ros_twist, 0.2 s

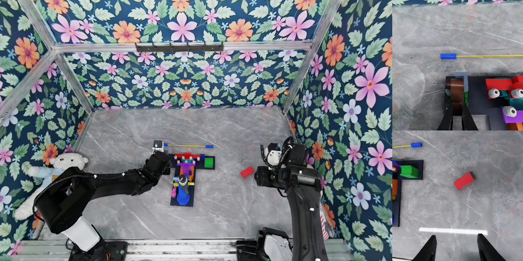R 217 -306 179, 45 18 -87, -1 -98 -21, 50. L 359 96 75, 81 -6 -59, -8 -100 -1, 12. Camera -119 -67 883, 62 1 -78, 0 -100 -1

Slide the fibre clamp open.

right_twist: {linear: {x: 0.000, y: 0.000, z: 0.000}, angular: {x: 0.00, y: 0.00, z: 0.00}}
right_gripper: {position: 0.050}
left_twist: {linear: {x: 0.024, y: -0.002, z: 0.038}, angular: {x: 0.01, y: 0.42, z: 0.00}}
left_gripper: {position: 0.009}
